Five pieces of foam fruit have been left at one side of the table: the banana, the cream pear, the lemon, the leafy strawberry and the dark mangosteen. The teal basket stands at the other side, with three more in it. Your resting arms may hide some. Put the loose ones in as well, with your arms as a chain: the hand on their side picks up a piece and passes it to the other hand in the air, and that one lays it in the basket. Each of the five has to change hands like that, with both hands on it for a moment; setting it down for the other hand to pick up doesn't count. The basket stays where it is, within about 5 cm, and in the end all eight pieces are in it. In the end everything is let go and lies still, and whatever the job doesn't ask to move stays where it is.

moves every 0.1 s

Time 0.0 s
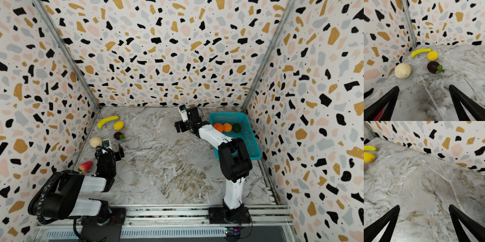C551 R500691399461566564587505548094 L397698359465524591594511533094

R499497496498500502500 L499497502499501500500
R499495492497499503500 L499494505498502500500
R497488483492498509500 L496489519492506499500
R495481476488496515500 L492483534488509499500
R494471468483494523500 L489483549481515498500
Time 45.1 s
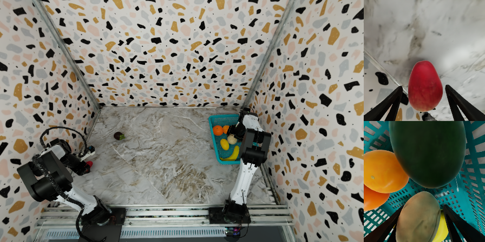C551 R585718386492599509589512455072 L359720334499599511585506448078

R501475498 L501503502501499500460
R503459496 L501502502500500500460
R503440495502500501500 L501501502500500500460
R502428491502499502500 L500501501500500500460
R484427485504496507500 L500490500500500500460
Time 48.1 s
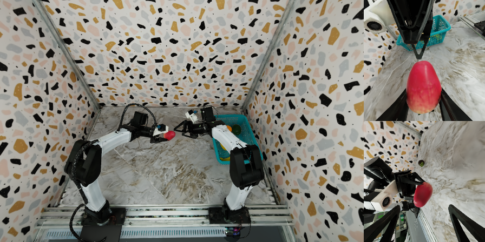C551 R495676370411544513546585525092 L483685369588546513501526403049

R499479498506498504500 L506477510508501495490
R499487499504499502500 L504478510507501495490
R500495501 L504479509507501495490
R500499502 L504479509507501496490
L504481507507501496490
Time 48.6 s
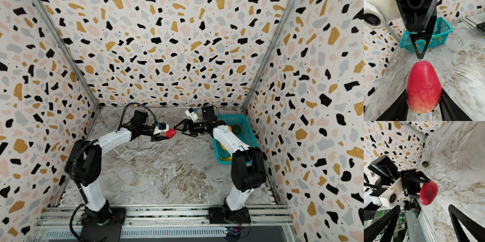C551 R494672370410541513543586529092 L484683370588545514501528404049

L502486504505501497490
L501493500502501498490
L500496499
L500497498
L500498499
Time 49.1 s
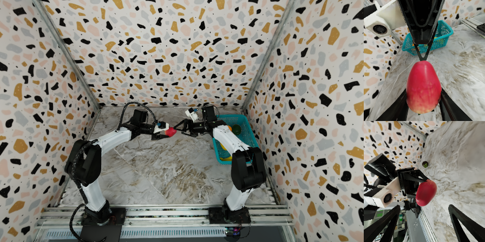C551 R494672370410541513543586529092 L484680371590542515501532405049

L500498499
hold
hold
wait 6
R496504501
R491507502
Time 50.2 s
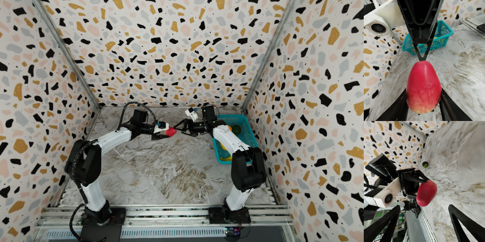C551 R494671370410541513543585530092 L485680371590542515501531405049

R481514505
R473522507
R468528509
R468530510497502500500
R477524509497503500500
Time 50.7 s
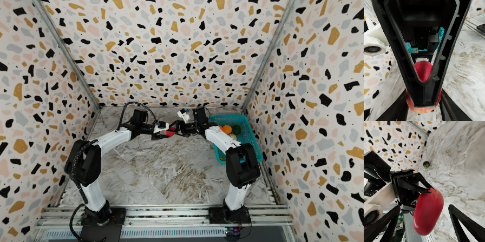C551 R483676371409540512542585532092 L484680371590542515501532405049

R485518507498503500500
R494513506498503500500
R498512504497502499500
R499514503497502499500
R499514502496502499500
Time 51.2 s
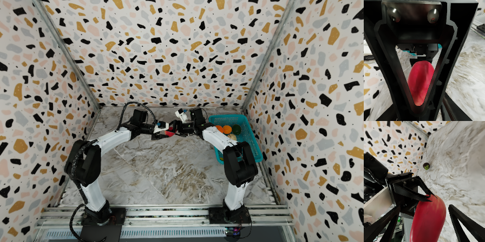C551 R481676372409540514542585532092 L484680371590541515501532405049

R499513502497501499488
R499513501497501499488
R499512500497501499460
R499509499498501499460
R499506498498500500460
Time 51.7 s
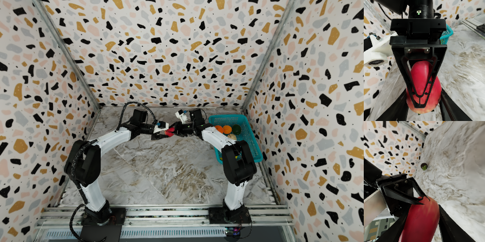C551 R481680373410541515544585529045 L484680371590542515501532405049

R498502497499499501460
R498501497499499501460
R498501497499499501460
R498501498500499500460
R498501498
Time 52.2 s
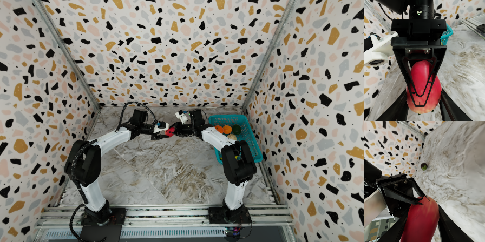C551 R480680373410541515544585529044 L484680371589542515501531405049

R498501498 L500500501501500500534
R498501498 L500500501501500500534
R504499497 L492496499501500500533
R513497499 L484494498500501500506
R529493499 L465495499497491499510
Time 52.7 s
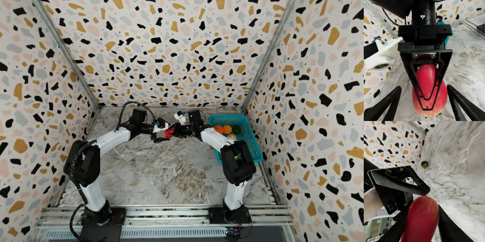C551 R479681371410541512543586529044 L483679372590541516502532405087

R541489496501500498490 L448497501493480498508
R555486495502499494490 L438506503487465496500
R560481491504498490490 L438512510483454495500
R560480487506496487490 L443516517481446494500
R560480485506494484490 L444516523481441494500
